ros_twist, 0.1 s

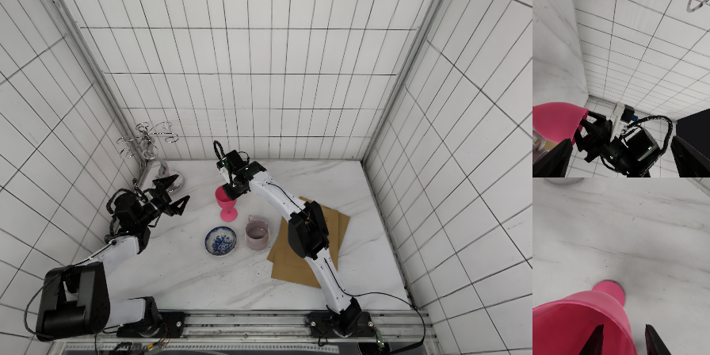R 436 71 146, 36 35 -86, 68 -73 -1, 36. L 384 242 234, 82 -57 -8, 24 21 95, 93. Camera -126 -59 899, 64 0 -77, 0 -100 0

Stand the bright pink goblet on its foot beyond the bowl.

right_twist: {linear: {x: -0.008, y: -0.008, z: 0.050}, angular: {x: 0.00, y: -0.03, z: -0.02}}
right_gripper: {position: 0.037}
left_twist: {linear: {x: 0.000, y: 0.000, z: 0.000}, angular: {x: 0.00, y: 0.00, z: 0.00}}
left_gripper: {position: 0.093}
